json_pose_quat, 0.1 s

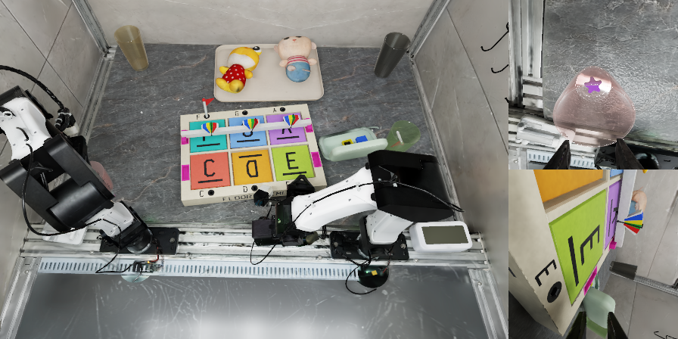R 150 -123 93, 91 -14 -40, 41 6 91, 18. L 156 454 133, 0 -1 -100, 23 -97 1, 34. Camera -197 -1 840, 45 1 -89, 2 -100 1
{"right": {"position": [0.150, -0.123, 0.093], "rotation": [0.437, 0.602, 0.581, 0.331], "gripper": 0.018}, "left": {"position": [0.156, 0.454, 0.133], "rotation": [0.004, 0.993, 0.118, -0.002], "gripper": 0.034}}

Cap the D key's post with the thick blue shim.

{"right": {"position": [0.176, -0.128, 0.106], "rotation": [0.410, 0.647, 0.560, 0.314], "gripper": 0.039}, "left": {"position": [0.159, 0.424, 0.132], "rotation": [0.046, 0.991, 0.122, 0.011], "gripper": 0.027}}
